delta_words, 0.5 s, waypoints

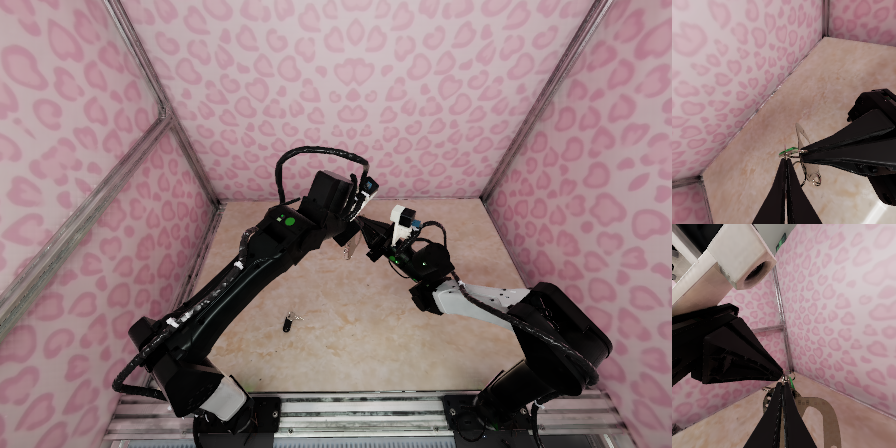R 58 486 414, -75 -33 57, 54 18 82, 2. L 27 471 419, 37 61 70, 67 35 -66, 1. Camera 800, -1 77 64, 100 1 0

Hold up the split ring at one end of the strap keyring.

R right 2 down 1 away 3 tipaway 0 close 2 L right 0 tipaway 0 close 1
